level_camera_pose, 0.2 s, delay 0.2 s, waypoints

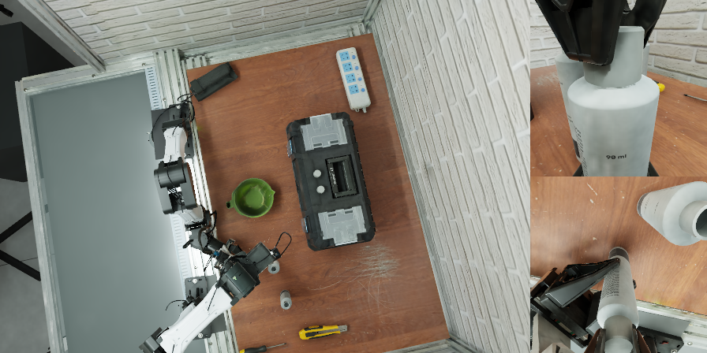R -69 1163 -125, 1 100 -1, 46 -1 -89, 20. L -70 1257 -124, 87 1 -48, -48 1 -87, 34. Camera 1332, -1 99 13, 100 1 0
R483791219501600499546499411020 L482814219587501452452501413034

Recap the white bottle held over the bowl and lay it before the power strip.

R483791219501600499546499411033 L483814219588501452452500412000
